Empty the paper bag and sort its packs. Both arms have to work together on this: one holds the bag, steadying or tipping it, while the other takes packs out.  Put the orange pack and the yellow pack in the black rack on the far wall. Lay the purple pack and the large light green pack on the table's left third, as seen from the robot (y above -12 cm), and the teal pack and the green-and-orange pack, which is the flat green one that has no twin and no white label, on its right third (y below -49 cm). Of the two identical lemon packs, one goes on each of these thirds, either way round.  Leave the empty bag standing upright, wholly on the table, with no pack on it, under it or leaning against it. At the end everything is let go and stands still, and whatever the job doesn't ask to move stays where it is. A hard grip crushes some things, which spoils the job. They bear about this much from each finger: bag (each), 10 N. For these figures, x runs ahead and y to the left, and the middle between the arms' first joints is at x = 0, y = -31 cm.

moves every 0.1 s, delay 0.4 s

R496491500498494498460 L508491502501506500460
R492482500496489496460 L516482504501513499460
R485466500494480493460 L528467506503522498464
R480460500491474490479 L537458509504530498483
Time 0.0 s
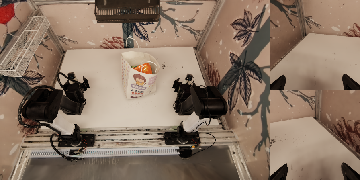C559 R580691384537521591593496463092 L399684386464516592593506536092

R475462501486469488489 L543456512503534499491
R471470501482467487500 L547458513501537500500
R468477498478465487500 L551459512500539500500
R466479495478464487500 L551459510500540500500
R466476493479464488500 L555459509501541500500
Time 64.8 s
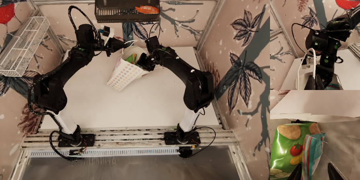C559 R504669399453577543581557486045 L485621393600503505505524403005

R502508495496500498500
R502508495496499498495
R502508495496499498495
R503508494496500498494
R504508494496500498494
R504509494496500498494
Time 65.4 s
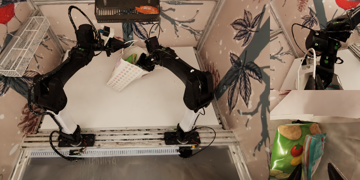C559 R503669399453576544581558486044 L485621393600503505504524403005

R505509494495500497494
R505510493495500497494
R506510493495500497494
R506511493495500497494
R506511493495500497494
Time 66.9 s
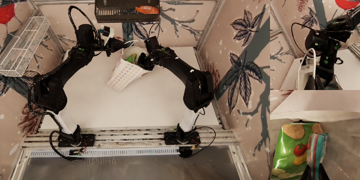C559 R502668399452576544580559487013 L485621393600503505504524403005

R505508494496500498500
R505508495496500498500
R505507495496500498500
R505507495496500498500
R504507495496500498500
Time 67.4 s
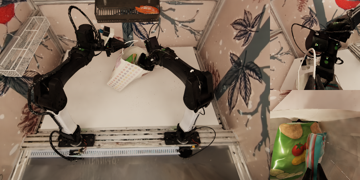C559 R503669399453576544581558487009 L485621393600503505504524403005

R504507495496500498500
R504507495496500498500
R504507495496500498500
R504507495496500498500
R504507495496500498500
R504507495496500498500
R504507495496500498500
R504507495496500498500
R504507495496500498500
R511497494496500498500
R518488492496500498500
R529471490496500498500
R537455489
R542438491
R543427491504499501500
R541423489506498502500
R540422487506497503500
R539421485507498504500
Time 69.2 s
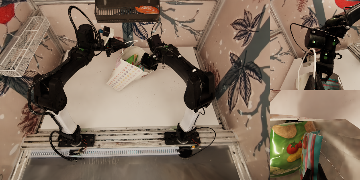C559 R509667397456581538583553482009 L485621392600503505504524403005

R539424485507498504500
R540442488508506507500
R543457491509513510500
R544470494511520513500
R542465499517524516500
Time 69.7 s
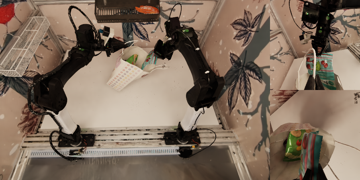C559 R528641396458580542582553480009 L485621392600503505504524403005

R539456506524527517500 L490500505499497500500
R538450513529528516500 L480500508498495500500
R539451520530529516500 L464501513497491500500
R541455524530530515500 L453502517496488500500
R545466534529532513500 L448504518494486499500
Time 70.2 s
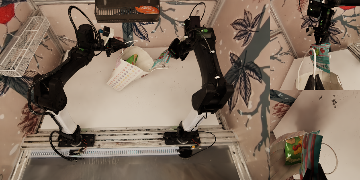C559 R545642394463580548571557460009 L485621392600503505504524403005

R548475541529532512500 L449506518493486498500
R549483549529532511500 L451509516492484497500
R550486554529531510500 L452512516492483496500
R549486559530531508500 L454513516492481495500
R550488562530530507500 L454514519492479495500
